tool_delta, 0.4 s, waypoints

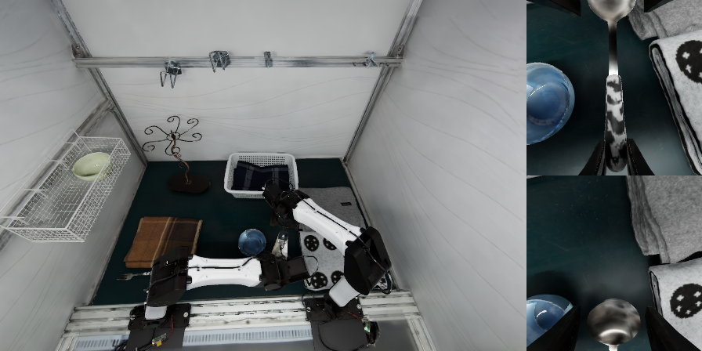R 97 772 419, 7 95 29, 98 -1 -22, 63. L 68 797 291, 14 77 62, 97 1 -24, 16. Camera 899, 1 76 65, 100 -1 0

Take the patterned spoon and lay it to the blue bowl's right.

R501501500500501500496 L500500500500500500484
